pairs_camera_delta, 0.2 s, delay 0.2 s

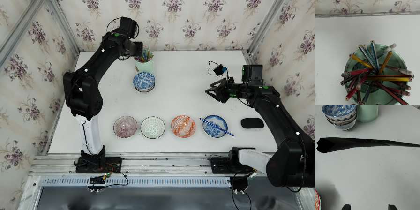R 238 -73 781, -61 -14 78, 65 -64 40, 37. L -104 -265 870, 17 -14 98, 99 6 -16, 17. Camera 818, -1 -52 -85

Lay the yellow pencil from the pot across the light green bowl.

R: grip=+1 | L: position x=-5 y=-13 z=+12 rotation rx=+1.2 ry=-7.8 rz=-22.6 grip=-1
